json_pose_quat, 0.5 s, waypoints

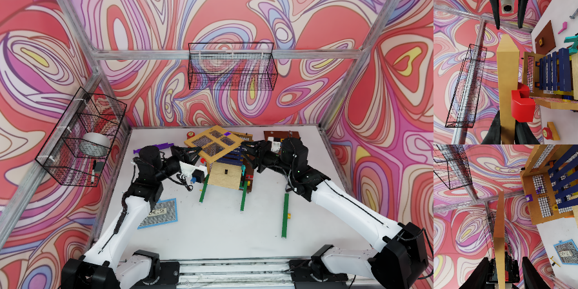R 340 -40 317, 64 74 -22, -26 -6 -96, 37. L 331 123 317, 63 -77 -12, -24 -5 -97, 12. Camera -119 63 905, 63 -1 -77, -2 -100 -1
{"right": {"position": [0.340, -0.040, 0.317], "rotation": [0.603, -0.707, 0.330, -0.168], "gripper": 0.037}, "left": {"position": [0.331, 0.123, 0.317], "rotation": [0.156, -0.326, 0.672, -0.646], "gripper": 0.012}}

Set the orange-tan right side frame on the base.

{"right": {"position": [0.358, -0.014, 0.318], "rotation": [0.610, -0.702, 0.324, -0.174]}, "left": {"position": [0.331, 0.124, 0.317], "gripper": 0.000}}
